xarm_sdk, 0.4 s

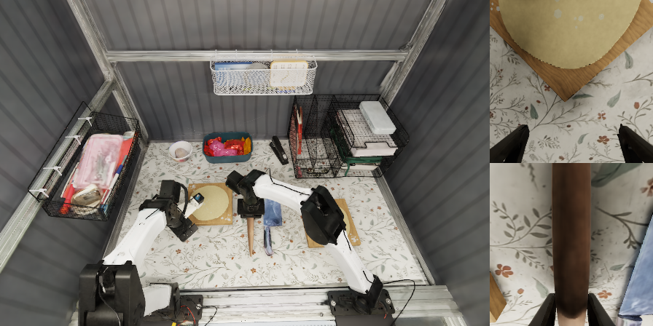R 304 38 23, -1 0 -100, -3 -100 0, 27. L 258 294 81, 28 -1 -96, -69 -70 -20, 88. Camera -117 65 882, 63 -1 -77, -2 -100 -1
right.set_servo_cartesian([304.4, 38.5, 23.2, -179.8, 0.6, -1.5])
right.set_gripper_position(262)
left.set_servo_cartesian([258.3, 293.5, 81.3, -168.4, -11.7, -47.1])
left.set_gripper_position(850)

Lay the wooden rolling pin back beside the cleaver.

right.set_servo_cartesian([304.5, 36.7, 23.1, -180.5, 0.5, -1.5])
right.set_gripper_position(427)
left.set_servo_cartesian([258.2, 293.4, 81.3, -168.3, -11.6, -47.0])
